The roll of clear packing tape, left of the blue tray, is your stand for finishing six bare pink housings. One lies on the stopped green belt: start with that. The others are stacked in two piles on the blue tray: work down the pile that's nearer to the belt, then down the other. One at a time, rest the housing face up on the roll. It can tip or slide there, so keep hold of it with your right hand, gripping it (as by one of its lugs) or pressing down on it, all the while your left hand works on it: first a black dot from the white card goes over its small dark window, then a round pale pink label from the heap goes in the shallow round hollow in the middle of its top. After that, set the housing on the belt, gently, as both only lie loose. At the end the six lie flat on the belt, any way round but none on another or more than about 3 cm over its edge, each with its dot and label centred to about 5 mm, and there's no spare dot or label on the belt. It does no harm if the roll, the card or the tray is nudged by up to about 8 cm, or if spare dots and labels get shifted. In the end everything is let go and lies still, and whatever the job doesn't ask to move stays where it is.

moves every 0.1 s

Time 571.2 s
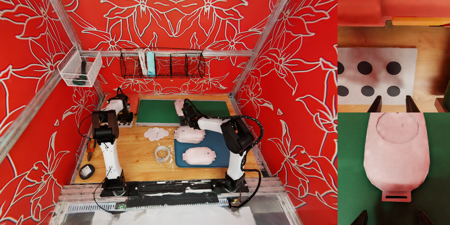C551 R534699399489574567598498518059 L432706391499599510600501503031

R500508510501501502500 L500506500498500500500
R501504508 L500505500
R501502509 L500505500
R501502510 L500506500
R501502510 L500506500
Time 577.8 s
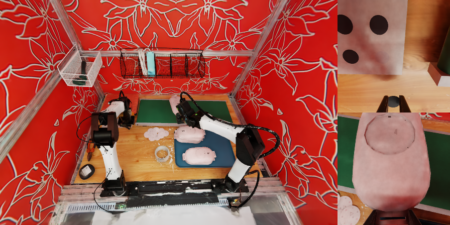C551 R525675386488572569598498519037 L436704379499600500600501503016

R489480465505505503490 L508472499508498500500
R487478459505505503490 L509472497508498500500
R489477467505505503490 L508473502508498500500
R490478467505505503490 L509474500508498500500
R492480465505506503490 L509475498508498500500
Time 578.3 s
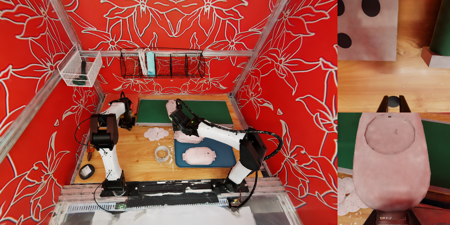C551 R518675374489571569598499518037 L438703375499600499600501504016

R490481458505506502490 L510474495507498500500
R492481466505505502490 L508474501508499500500
R493481467505506503490 L508474501508498500500
R495481467505507502490 L508476498508498500500
R493480462505507502490 L510475494507498500500
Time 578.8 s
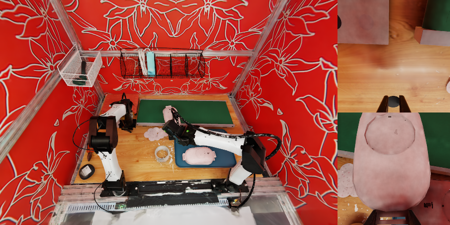C551 R512675359490572569599498516037 L441701370499600499600501504016

R493480468505505502490 L508475498508498500500
R492478469505506503490 L508475499508498500500
R492477469506507503490 L508477498507498500500
R489478464506507502490 L510477495506498500500
R491483470506505501490 L508477498507498500500
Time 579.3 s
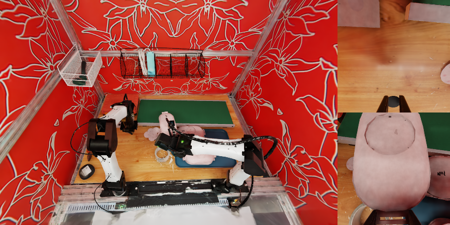C551 R505673344488571569599501516037 L444699366499600498600501505016

R494487471505505500490 L508477497507498500500
R495487470506506500490 L508477495507498500500
R491485465506506500490 L509477493506498500500
R493484471506505500490 L507478497507498500500
R496489473506505500490 L508478496507498500500
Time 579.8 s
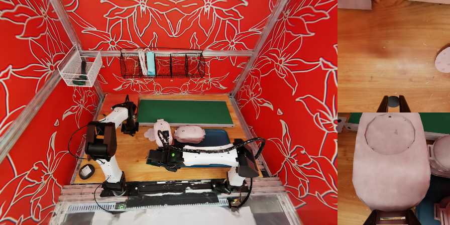C551 R499674330489572569599502514037 L447697362499600498600501506016

R498494473506506499490 L509479494506498500500
R497495473507505499490 L510478492506498500500
R494504470507503499490 L511477490506498500500
R496510474507503500490 L511477488506497500500
R500505484507504500490 L509479491506497500500
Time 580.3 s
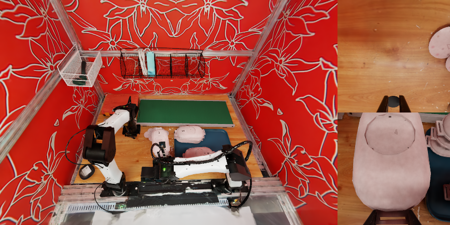C551 R495682319491572568599501511037 L451695356499600497600501506016

R501510490507503500490 L509479490506497500500
R502514494508502500490 L510479488506497500500
R503518495507501500490 L513478484505497500500
R504522495507501499490 L514478483505497499500
R504515495505500499490 L513478482505496499500
